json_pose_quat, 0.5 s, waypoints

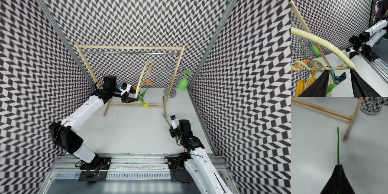R 229 -251 96, 65 22 -72, 36 -93 4, 4. L 328 4 353, -13 -98 -14, -96 15 -23, 51. Camera -40 -53 795, 63 1 -77, 0 -100 -1
{"right": {"position": [0.229, -0.251, 0.096], "rotation": [0.051, -0.912, -0.176, -0.367], "gripper": 0.004}, "left": {"position": [0.328, 0.004, 0.353], "rotation": [0.439, 0.430, -0.620, 0.488], "gripper": 0.051}}

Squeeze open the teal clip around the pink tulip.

{"right": {"position": [0.249, -0.201, 0.166], "rotation": [0.107, -0.841, -0.316, -0.426], "gripper": 0.000}, "left": {"position": [0.331, 0.002, 0.340], "rotation": [0.453, 0.423, -0.628, 0.471], "gripper": 0.039}}
